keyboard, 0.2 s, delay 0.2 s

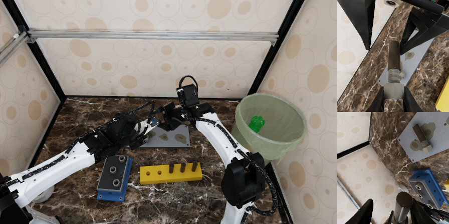R -28 642 510, -73 61 31, 37 73 -57, 55. L -84 643 451, 37 61 70, 51 49 -70, 26. Camera 881, 2 76 65, 100 -3 0

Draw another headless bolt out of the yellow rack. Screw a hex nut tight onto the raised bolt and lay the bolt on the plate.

R> d21 r12 s8 q2 l2 L> d3 r2 w2 q1 l2 x10
